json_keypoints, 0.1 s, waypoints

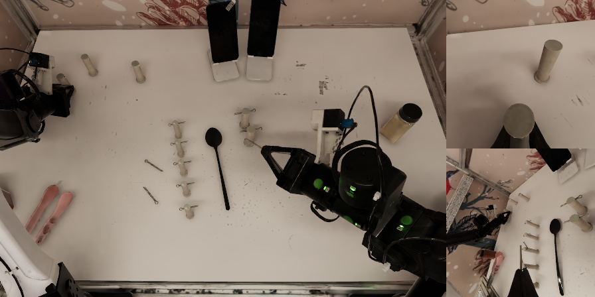R 255 -46 189, 65 69 -31, 21 -56 -80, 3. L 517 444 25, 84 -15 -51, -18 -98 0, 19. Camera 9 30 700, 44 1 -90, 1 -100 -1
{"right": {"points": [176.9, -129.5, 226.3, 252.7, -39.9, 198.4, 257.5, -52.7, 180.0]}, "left": {"points": [415.4, 462.7, 86.4, 513.2, 425.2, 24.6, 520.1, 463.6, 24.6]}}

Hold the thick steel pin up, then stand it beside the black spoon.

{"right": {"points": [175.6, -128.6, 225.1, 252.9, -40.7, 196.8, 257.0, -51.8, 180.7]}, "left": {"points": [412.2, 456.8, 119.9, 512.1, 428.8, 58.8, 515.6, 448.5, 58.8]}}
